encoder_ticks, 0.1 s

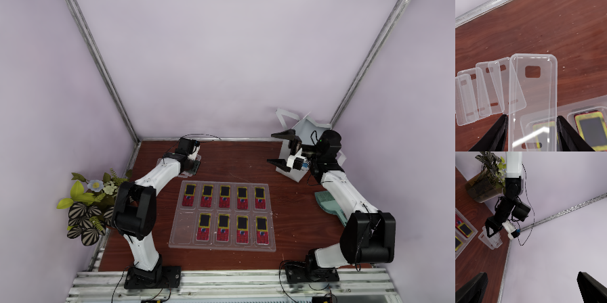R joints -1 83 63 23 -82 -61, 341 -144 365, 16 99 -1, 42 -6 91, 94. L joints -15 104 78 -31 -5 9, 448 191 126, 55 -6 -83, -35 -92 -16, 52. Camera -127 56 903, 65 -5 -76, -4 -100 3
2040,2992,2770,2315,1110,1350,94,1873,3230,2933,1701,1988,2146,52

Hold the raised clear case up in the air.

2081,3051,2754,2391,1124,1448,94,1888,3168,2891,1687,2079,2251,50
